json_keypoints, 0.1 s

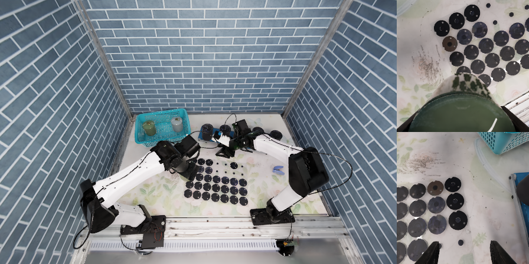R 318 -84 132, 21 65 -73, 94 -34 -3, 54. L 182 92 202, 25 -17 -95, -58 -81 -1, 78. Camera -154 53 883, 63 -3 -78, -6 -100 -1
{"right": {"points": [293.1, -162.2, 219.6, 283.1, -71.7, 133.1, 352.7, -96.7, 130.6]}, "left": {"points": [151.7, 112.3, 315.8, 153.9, 51.8, 201.3, 210.7, 131.4, 202.0]}}

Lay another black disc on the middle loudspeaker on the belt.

{"right": {"points": [293.7, -143.2, 199.8, 291.4, -49.8, 116.0, 360.1, -77.2, 116.1]}, "left": {"points": [151.9, 112.0, 315.8, 157.4, 56.4, 201.2, 207.5, 126.7, 202.0]}}
